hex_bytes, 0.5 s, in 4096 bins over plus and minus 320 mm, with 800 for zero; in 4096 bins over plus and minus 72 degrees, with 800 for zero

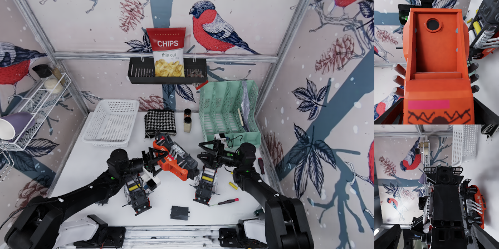R 77 657 400, -96 0 27, 0 100 0, 86. L -76 676 369, 95 7 30, -4 100 -8, 79. Camera 903, 2 77 64, 100 -3 0

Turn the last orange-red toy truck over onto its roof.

7D98048368038048040008007FC80180A7FF805910
